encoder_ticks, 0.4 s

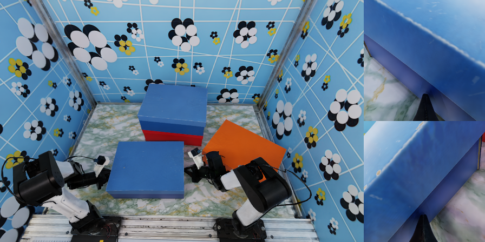R joints 26 92 18 37 -38 10, 242 -73 46, 30 82 -49, 67 -54 -51, 0. L joints 36 95 29 -35 62 87, 222 279 41, 43 -78 -46, -78 -58 25, 0. Camera -120 -68 873, 64 2 -77, 2 -100 -1
2342,3097,2252,2464,1621,2161,0,2453,3129,2376,1651,2754,3038,0

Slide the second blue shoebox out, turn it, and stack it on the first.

2345,3078,2232,2473,1593,2154,0,2432,3112,2363,1622,2750,3038,0
